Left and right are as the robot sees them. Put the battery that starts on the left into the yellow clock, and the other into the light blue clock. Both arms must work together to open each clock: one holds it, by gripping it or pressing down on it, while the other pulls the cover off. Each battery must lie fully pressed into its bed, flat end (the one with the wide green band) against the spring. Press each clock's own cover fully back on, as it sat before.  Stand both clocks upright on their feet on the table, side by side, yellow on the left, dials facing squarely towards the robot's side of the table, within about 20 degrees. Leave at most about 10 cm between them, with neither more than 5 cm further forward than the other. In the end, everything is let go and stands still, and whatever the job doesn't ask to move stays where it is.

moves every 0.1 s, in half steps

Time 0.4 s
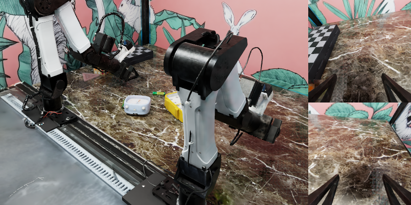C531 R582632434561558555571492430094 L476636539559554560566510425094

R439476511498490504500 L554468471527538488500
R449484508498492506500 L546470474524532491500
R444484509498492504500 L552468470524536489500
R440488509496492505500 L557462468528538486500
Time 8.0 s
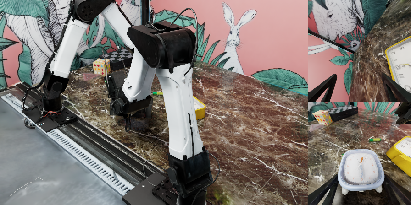C531 R484638472512553584599500486094 L537613494580514442458582462094

R503504503
R501504503
R502504501498498499493
R500504500498498499493
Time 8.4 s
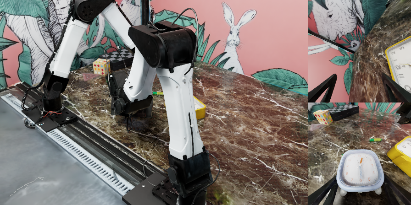C531 R484638473511553584599500487091 L537613494580514442458582462094

R500502500498500499486
R501502498498500499493
R501502498498500499493
R501502498498500499493
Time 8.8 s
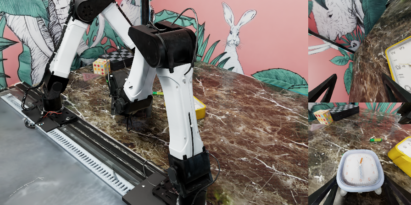C531 R484638473511553584599500487091 L537613494580514442458582462094

hold
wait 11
R501484498
R503466499
R511450474501502513490
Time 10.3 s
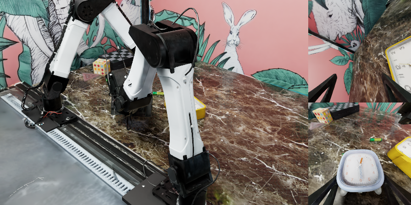C531 R484637472511555583599499488091 L537613494580514442458582462094

R520438454504504530490
R519442460508504532490
R523444457509506539490
R520446454507506544490
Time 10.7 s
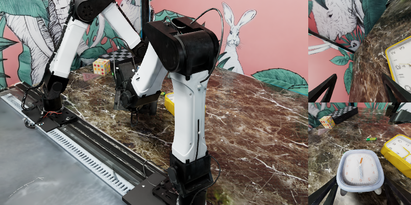C531 R488630465504557582598512487091 L537613494580514442458582462094

R515458461507506535490
R518448464510506542490
R523450462508506547490
R544450458508506553490 L501498498508502492500
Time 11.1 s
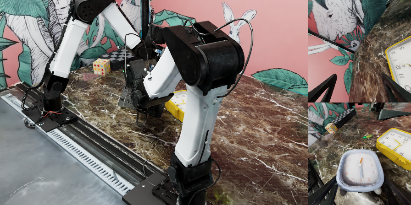C531 R492624457496556583594530484091 L537613494580514442458583462094

R552442466509506556490 L503496499515506485500
R556448481510504559490 L503496499520508478500
R556458487508500558490 L503498497524510473500
R557464494506498557490 L501502494527512472500
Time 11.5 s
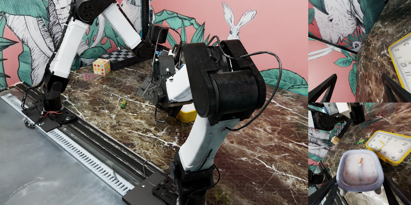C531 R506618454489552584581554477091 L538612494580512442465589470094

R554462497509494556490 L499502493527514472500
R525466498510490542490 L497500492520512478500
R522464499510488542490 L497498492520514478500
R528460501512486544490 L497502492521514476500
